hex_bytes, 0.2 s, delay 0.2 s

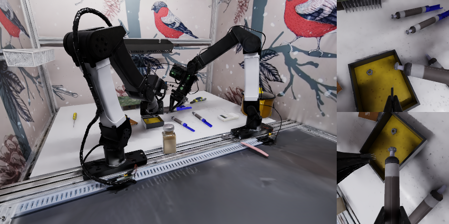R 18 309 827, -50 83 -24, 35 45 82, 18. L -68 324 794, 5 66 75, 100 -8 0, 3. Camera 390, 0 37 93, 100 0 0

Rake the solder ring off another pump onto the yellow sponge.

7FF8047FB8048087FCFFF7FD8017FD8067FB802FFF
